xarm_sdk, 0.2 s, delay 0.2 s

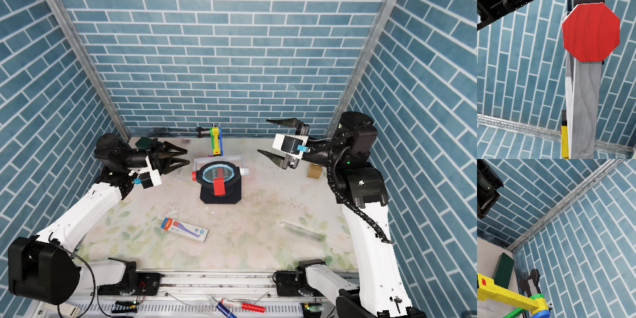R 227 -135 505, 43 90 -6, 62 -25 75, 71. L 255 90 394, -1 -100 5, -23 -5 -97, 34. Camera -151 -63 861, 65 -1 -76, 0 -100 1
right.set_servo_cartesian([227.2, -135.3, 504.5, 94.3, -41.6, 151.3])
right.set_gripper_position(652)
left.set_servo_cartesian([254.9, 89.9, 394.3, -87.0, -13.3, 178.7])
left.set_gripper_position(309)

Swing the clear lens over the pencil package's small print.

right.set_servo_cartesian([199.4, -133.5, 534.1, 89.8, -28.5, 150.3])
right.set_gripper_position(660)
left.set_servo_cartesian([277.0, 126.3, 387.0, -87.0, -14.7, 185.5])
left.set_gripper_position(311)
